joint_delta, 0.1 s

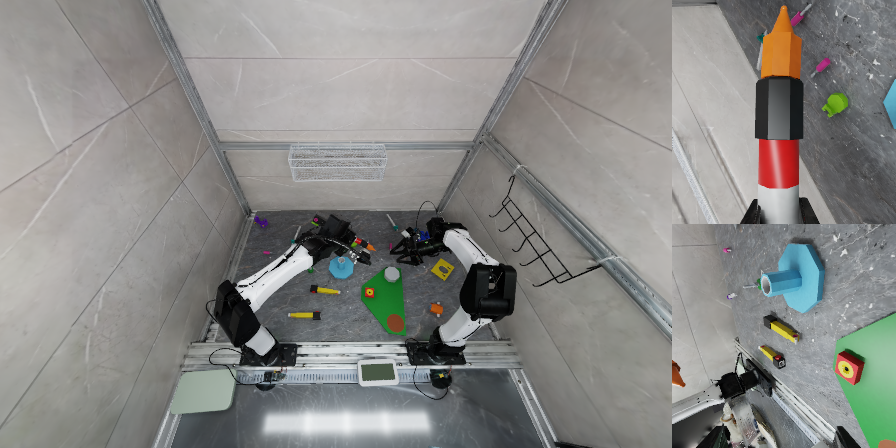R joints -3 98 77 -70 -56 2, 314 -185 195, 3 83 -55, -10 -55 -83, 61. L joints -43 90 84 -34 -5 95, 345 4 277, 61 -46 -64, -43 49 -76, 20. Camera -122 65 910, 65 -1 -76, -1 -100 0

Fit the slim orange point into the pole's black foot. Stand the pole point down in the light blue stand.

R519527540503554651501 L469573603335365468480
